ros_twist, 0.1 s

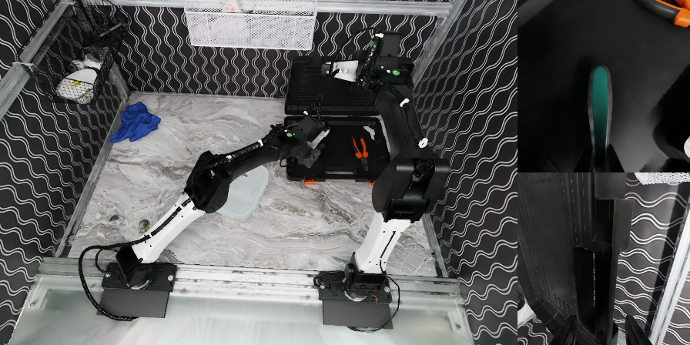R 556 -290 324, 87 4 -49, 48 3 87, 39. L 428 -194 54, 44 -42 -80, -70 -72 -1, 12. Camera -159 -36 855, 53 2 -85, 5 -100 1

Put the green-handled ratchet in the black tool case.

right_twist: {linear: {x: 0.000, y: 0.000, z: 0.000}, angular: {x: 0.00, y: 0.00, z: 0.00}}
right_gripper: {position: 0.039}
left_twist: {linear: {x: 0.000, y: 0.004, z: -0.008}, angular: {x: 0.00, y: 0.00, z: 0.00}}
left_gripper: {position: 0.000}
